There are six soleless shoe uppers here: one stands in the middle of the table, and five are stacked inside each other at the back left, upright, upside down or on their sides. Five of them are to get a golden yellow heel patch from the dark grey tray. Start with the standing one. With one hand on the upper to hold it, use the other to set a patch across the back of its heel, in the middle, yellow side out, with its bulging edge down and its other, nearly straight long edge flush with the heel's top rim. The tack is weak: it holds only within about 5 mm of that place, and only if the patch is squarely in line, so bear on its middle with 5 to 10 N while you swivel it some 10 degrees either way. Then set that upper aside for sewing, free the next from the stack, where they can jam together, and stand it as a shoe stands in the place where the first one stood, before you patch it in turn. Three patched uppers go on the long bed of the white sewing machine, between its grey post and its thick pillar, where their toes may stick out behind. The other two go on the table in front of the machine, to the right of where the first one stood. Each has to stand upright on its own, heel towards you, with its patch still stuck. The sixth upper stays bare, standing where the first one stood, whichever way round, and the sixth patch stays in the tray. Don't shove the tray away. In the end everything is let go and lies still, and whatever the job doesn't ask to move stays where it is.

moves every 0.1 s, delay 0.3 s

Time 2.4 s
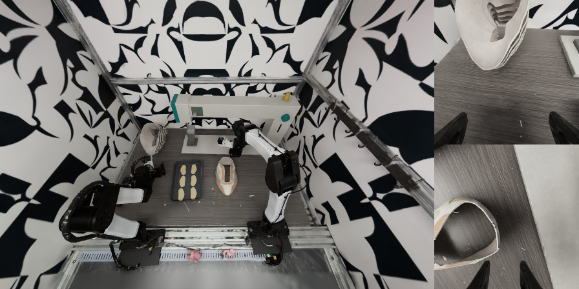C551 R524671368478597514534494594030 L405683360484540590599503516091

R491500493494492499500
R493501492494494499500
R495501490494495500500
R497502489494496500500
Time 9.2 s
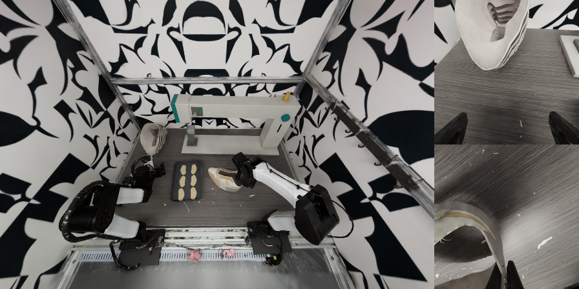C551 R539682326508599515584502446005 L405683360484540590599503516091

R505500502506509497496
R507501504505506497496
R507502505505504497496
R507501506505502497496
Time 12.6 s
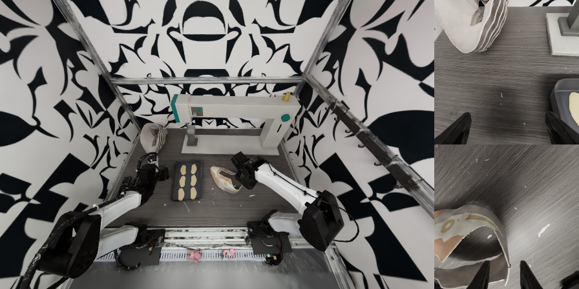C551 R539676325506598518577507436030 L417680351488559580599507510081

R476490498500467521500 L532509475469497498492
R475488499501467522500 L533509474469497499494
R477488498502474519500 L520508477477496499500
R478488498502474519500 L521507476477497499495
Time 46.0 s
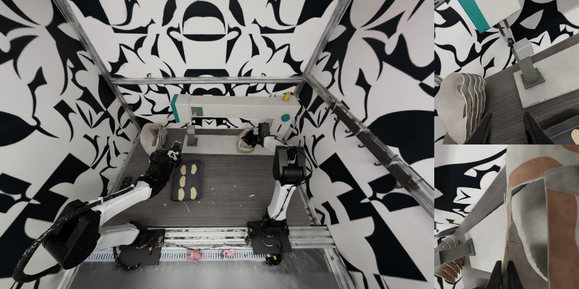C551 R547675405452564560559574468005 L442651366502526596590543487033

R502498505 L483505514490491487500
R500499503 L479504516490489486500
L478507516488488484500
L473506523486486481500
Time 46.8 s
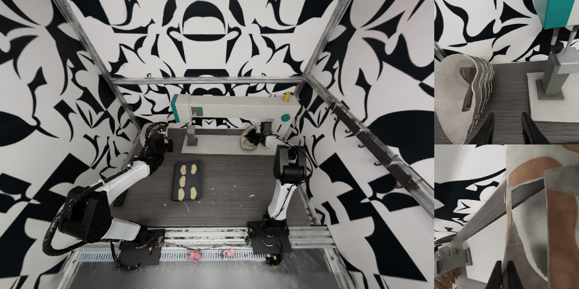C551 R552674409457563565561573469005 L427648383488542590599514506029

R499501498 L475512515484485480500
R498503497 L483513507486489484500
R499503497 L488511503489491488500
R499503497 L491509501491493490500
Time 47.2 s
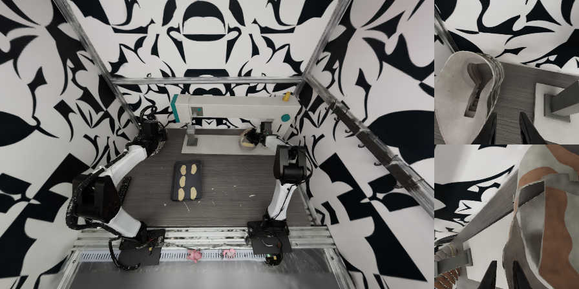C551 R552674409457562566561574470016 L416645394483552583597495522024

R499503497 L492505503494494492500
R499503497 L492503504495494493500
R499503497 L493503502496495495500
R499503497 L495502502496496496500
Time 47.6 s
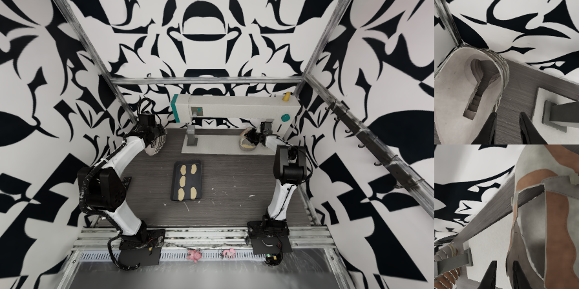C551 R552674409457562566561574470016 L412646399483560578594486532024

R499502498 L495503501496497496500
L495502501497497496500
L495503501497496496500
L496503500497497497500
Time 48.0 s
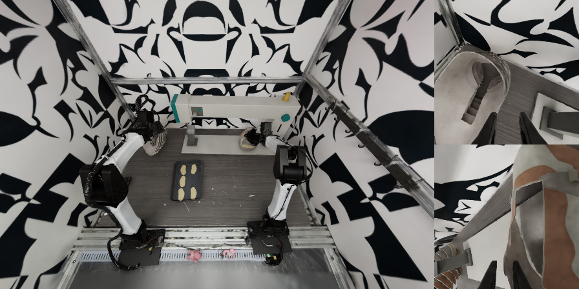C551 R552674409457562565560574469016 L409644402482561577592482536024

L498504499497498498500
L498505496496498498500
L499505495496499499500
L499505496496499499500
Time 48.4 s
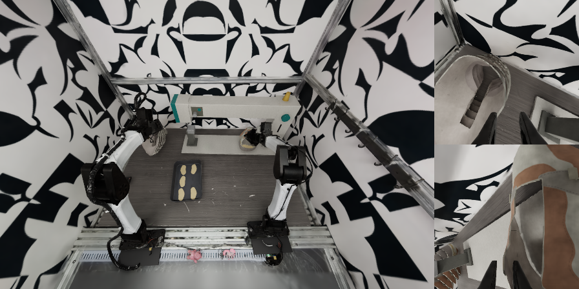C551 R552674409457562565560574469016 L408644404482561577590479538024

L499505496497499499500
L499505496497499499500
L499504496
L500503497
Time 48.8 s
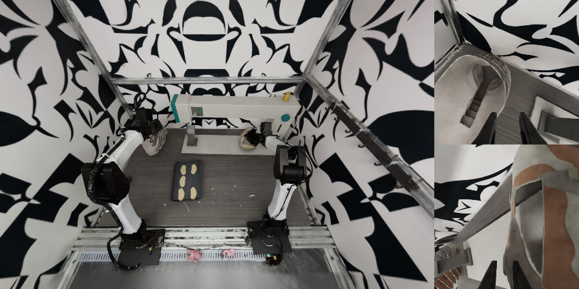C551 R552674409457562565560574469016 L408644404482562576590478539024

L500502499
hold
hold
hold
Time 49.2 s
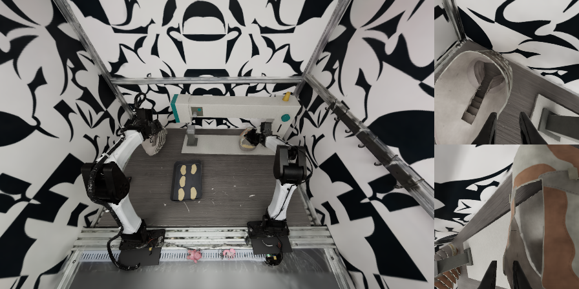C551 R552674409457562565560574469016 L408645403482564575589479540024

R503498499499502498500 L498506509500500501495
R505496498499503497500 L496512517499500501495
R510492496499507493500 L495519524
R514487494500511490500 L494523525498499502500
R517480493503514488500 L495521523
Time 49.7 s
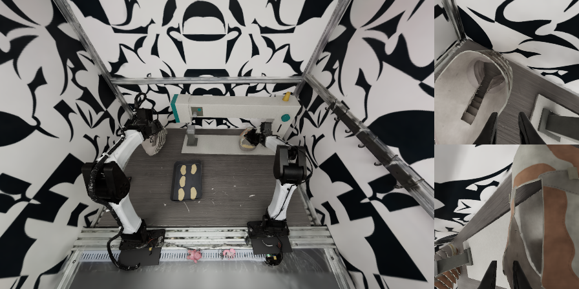C551 R552675408457563565560574469016 L407646404482564574589479540021

R518475492504515487500 L495517523
R517471489507517488500 L494514522
R514468487510519489500 L493512522503500502500
R509469477509517491500 L495507517503501502500
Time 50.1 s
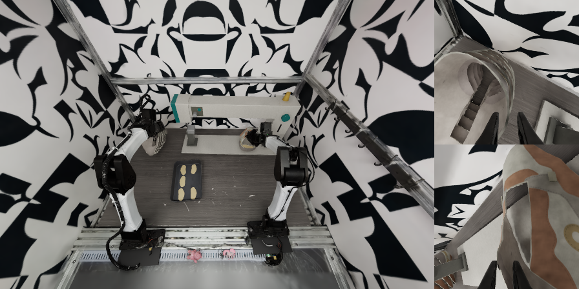C551 R555674406466566567563569463016 L406654411481567572589481542020

R503467473509513494500 L497503511502501502500
R501469477509509496500 L499498507502502502500
R497470476509505497500 L499495505503502502500
R493471473509503497500 L499497503
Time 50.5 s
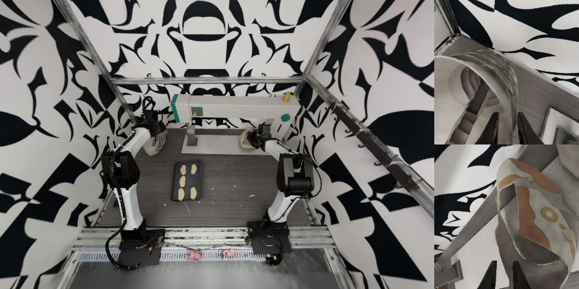C551 R556669399482567572564564457016 L405660416480568571588481543020

R493475477508501498500 L500498503
R492474485513498495500 L500499502501501501495
R492475492517495492500 L500499502501501501495
R490481494520491487500 L500499501501501501493
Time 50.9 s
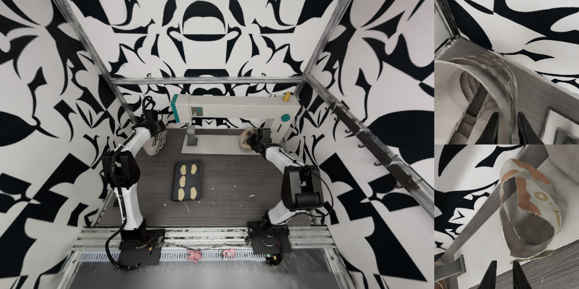C551 R553663389485564575564564458016 L404660417480567572589481542020

R488479498522487484500
R488476501524486482500 L500499500500501501487
R488474502526485482500 L501500499500500500489
R486474501526485482500 L500499499500500500494
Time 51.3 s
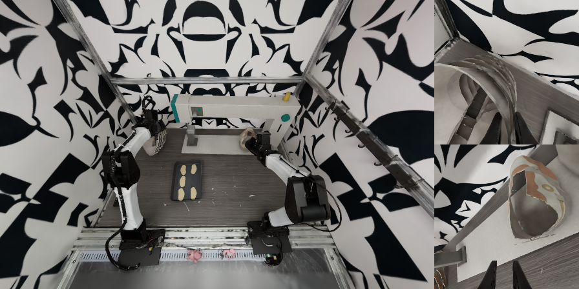C551 R550662383483558580570564469016 L404659418480566573589481542012

R487474501525485483500 L500498500500499500495
R488473502522488487500 L500498500501499500495
R491476502518490489500 L500498500
R492479500515492490500 L500498500
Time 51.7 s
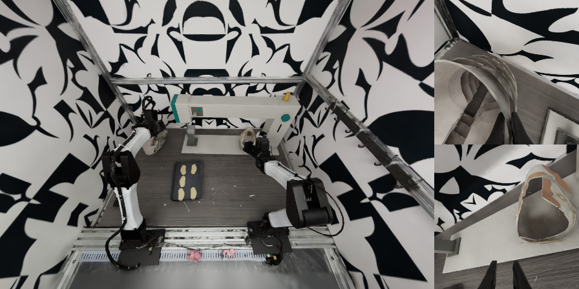C551 R547662382479548585583555489016 L404659418481566572589482541006

R493484498513492490500
R493488497512493490500 L500498500
R494488498511494491500 L500498500
R495486499510495494500 L500498500
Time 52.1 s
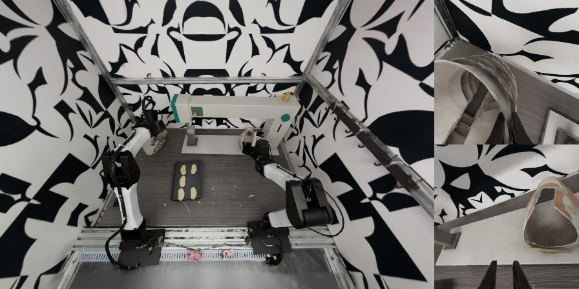C551 R545660381476541588588547503016 L404659418480566572589482541006

R496484501508497496500 L500498500
R496484501507498498500 L500497500
R497485501507499499500 L500497500
R497485501506499499500 L499498499
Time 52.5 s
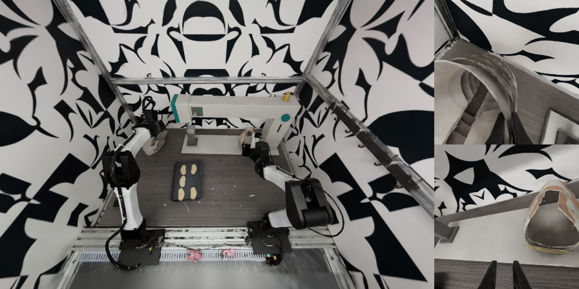C551 R544661380474539588591540509016 L404660418480566572589482541006

R498487501506499499500 L499498499
R500492501504500499500 L500498499
R500496501 L500498499
L500498499
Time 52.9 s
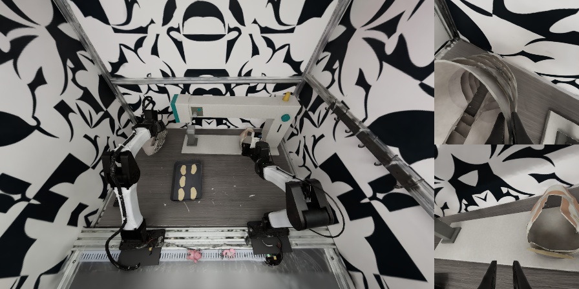C551 R543659380473536589591539512016 L404660418480566573589481541006

L499498499
R501502500 L500498499
R501502500 L500498500
R501502500 L500498500
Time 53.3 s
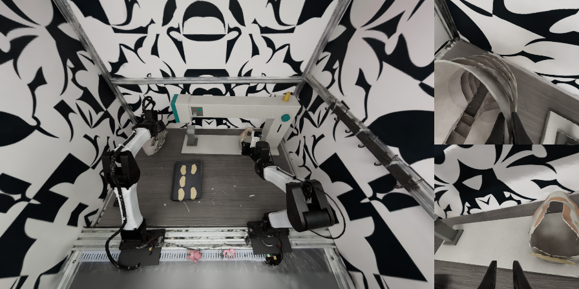C551 R542657381472534590591538514016 L404660418480566573589481541006

L500498499
L500498500
R495495499506496497505 L499493494499500500495
R489490498512491493505 L498488488498500500495
R485490496516486489500 L497479482497500500495
R483490495518483486500 L497470476497501500495
R482493494519482485500 L495457476500501500495
R484496495517483485500 L494452480
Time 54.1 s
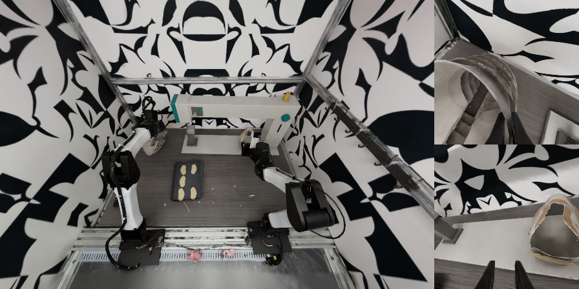C551 R542657380471530591592533518020 L404659417480566572589482542006

R487499496514486487500 L495462485502501500495
R487500496514486486500 L497479491
R486501495515485485500 L500491495
R485504493516483484505 L500497497
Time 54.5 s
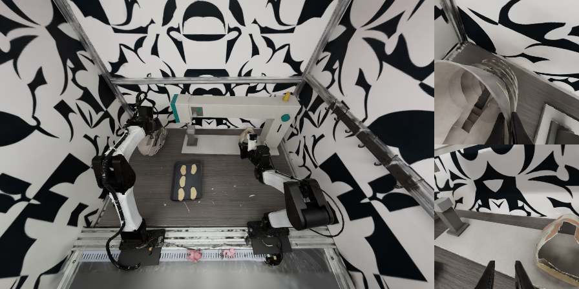C551 R537655378460520590592516537020 L403648411479566573589481542006

R485505493516482483505 L500497497
R486504492516483483500 L500497498
R488503493515484484500 L500496498
R491504494512487488500 L500496499
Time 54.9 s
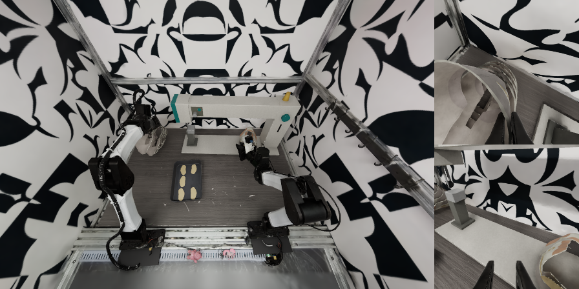C551 R533655376450514586586496551023 L402645410479565573589481542006

R492506495510488489500 L501494500
R492508495509489489500 L501494501
R492508495508489489500 L502496501
R493509496510489487500 L501498500
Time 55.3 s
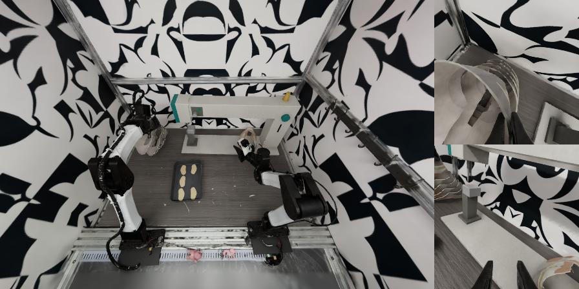C551 R529654374441509580576476560024 L402645409479566572589482542006

R494509498511489485500
R497509500508492488500
R499506502505494493500
R500504503502497497500
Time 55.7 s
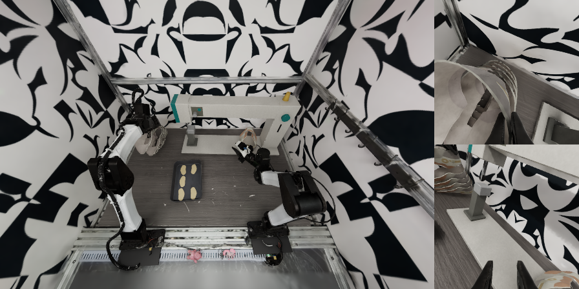C551 R526654372434509575567461564024 L402644409480566573589481541006

R501504504
R501503505
R501503504
R501502504
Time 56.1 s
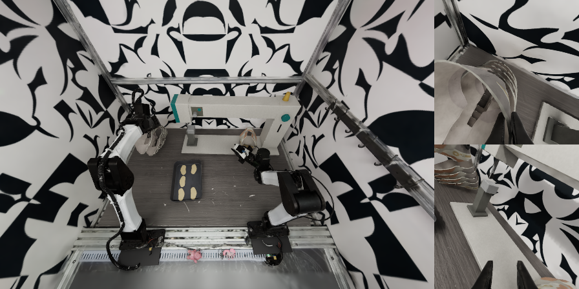C551 R525656371431509572560452564024 L402644409480566573589481541006

R501500503
hold
R500502501
R500502500
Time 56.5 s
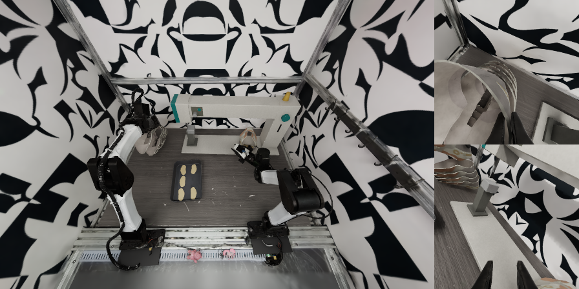C551 R526656372430509571559451564024 L402644409480566573589481541006

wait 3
R497499498504498498500 L513499492500504497495
R493496495509496497500 L526497484501509494495
R490493493514494495500 L536495477502513491495
R488494491518493494500 L541491475503516489495
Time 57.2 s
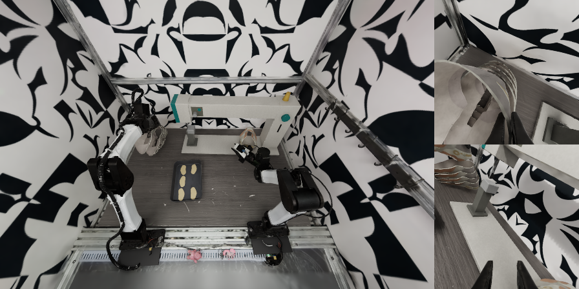C551 R526656372430509571559451564024 L402644409481566573589481541006

R488496489520492493500 L545490476503519488495
R487499488520492493500 L542494479503518489495
R486501485519491492500 L543498479501518490495
R485500484519491492500 L545501479500517491495
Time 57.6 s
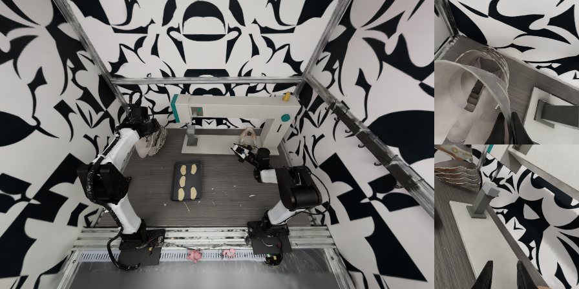C551 R524655372428505569554443561024 L409642400493567574591474532006

R486500484518492492500 L544501480500516491495
R486502485518492492500 L546500479500516492495
R486504485517492492500 L546499479500515492495
R486505485516492492500 L546498480499514492495
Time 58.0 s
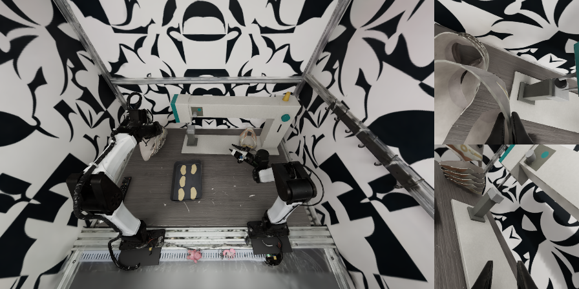C551 R522655371423499564546429554024 L420640392510567574592466519006

R486504485516492493505 L547499480499513492495
R486503485516492493505 L547500480498513491495
R486503485516493493500 L546503479497512491495
R486503486516493493500 L546502479497512491495
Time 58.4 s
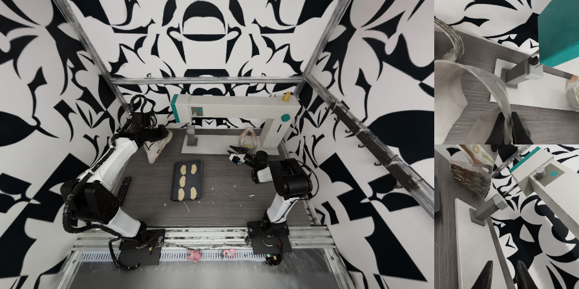C551 R519656368418496558536419546025 L432638385524565572591460506006

R486503486517493492500 L547502479496511492495
R487504487516493492500 L546501479496511492495
R487503488516493493500 L547501480496511492495
R486503489517492493500 L546503479495511492495
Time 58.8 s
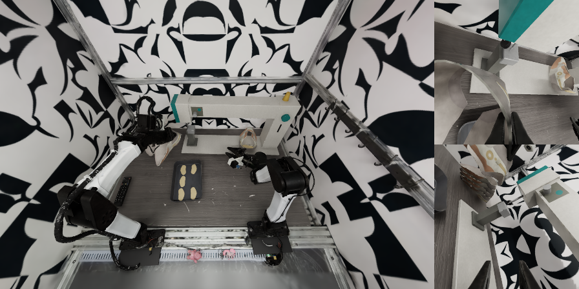C551 R515657366414495551527411536028 L445636378537564568589454495006

R486503489516492493500 L545504480495510492495
R486503489516492493500 L546504480495510493495
R487502488516492493500 L547503480495510493495
R487504489516493493500 L547501481496510493495
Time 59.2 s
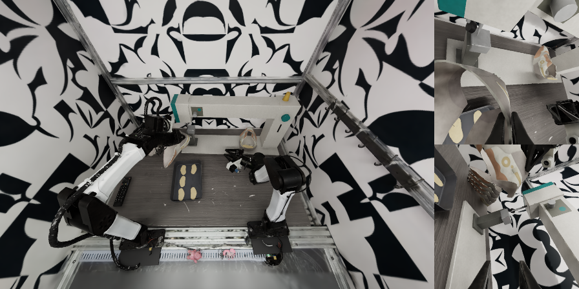C551 R512659364411494545519405525028 L459634372548562562584448486006

R487505489516493493500 L547500483496509493495
R486505489515493493500 L548499485496509493495
R487505489515493493500 L547498487496509493495
R490505491511494494500 L536498494497506494495
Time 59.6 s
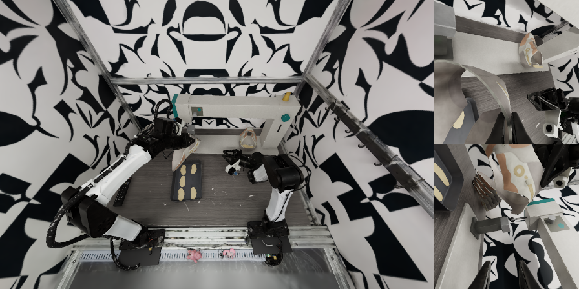C551 R510659362408495538511401512028 L472634365557561554580444479006

R491507492508495494500 L533501497497505495495
R491508493507495495500 L531505498496505496495
R491507493506496495500 L532506498496505496495
R491506493506496496500 L531506498497505496495
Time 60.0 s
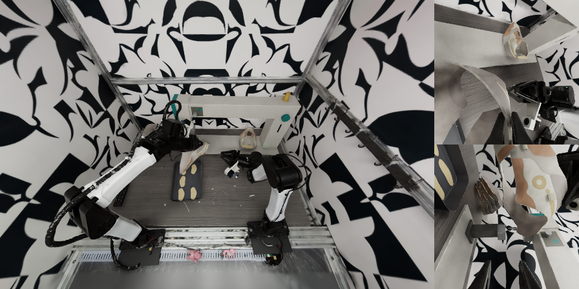C551 R507660360405495532505400498028 L483632359564559548575440474006

R492507493504496496500 L527506499497505496495
R493505494503497497500 L524505500497504497495
R493505495502497497500 L522504501498504497495
R494504495502498498500 L520505501498503497495
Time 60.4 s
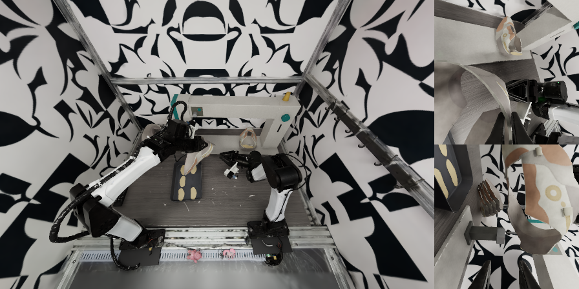C551 R505661359404497528501400491028 L489632357567559545573438473006

R492503494506497497500 L516506502498503498495
R490501493511496496500 L514507504498502498495
R488501492514495494500 L513507504498502498495
R490500494511496495500 L512507504498502498495
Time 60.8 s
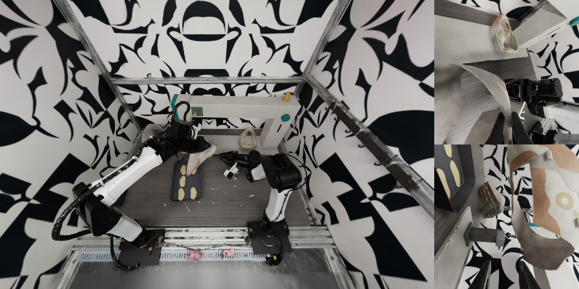C551 R505661358404498526499401488028 L492631355569558543572436471006

R493500494507497497500 L512507504498502498495
R496498495504498498500 L512507504498502499495
R496497495503499499500 L510506503
R497497496 L507503501
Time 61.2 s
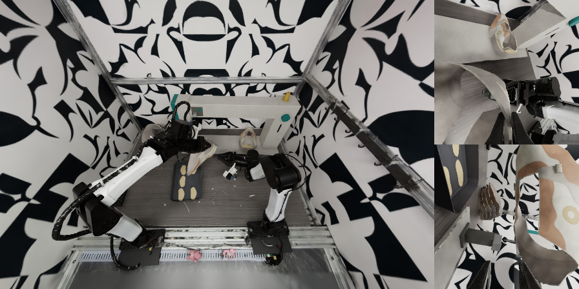C551 R503662358403500523495403477028 L493631356569558543571436471006

R497496496 L503499500
R497496496 L501497501
R498497497 L500498501
R499499498
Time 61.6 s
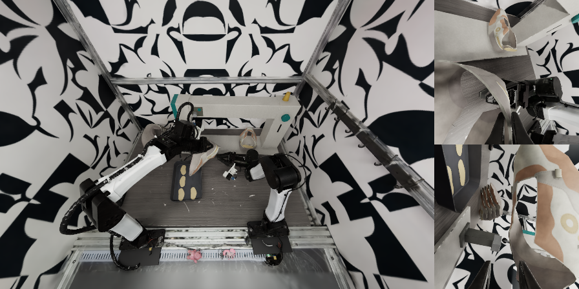C551 R502662357403500522494403475028 L495634356570559540571435472006

R500501499
R501502499 L499502500
L499502500
L499502500
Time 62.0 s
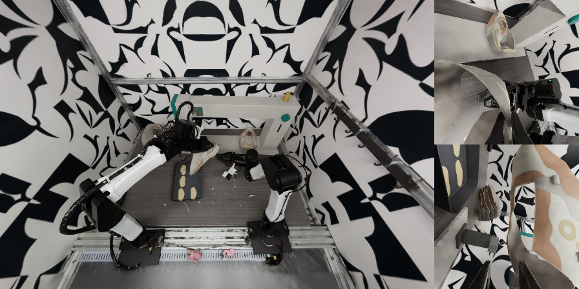C551 R501661357402500522494404474028 L496633356571558541570435471006

L499502500
hold
hold
hold
hold
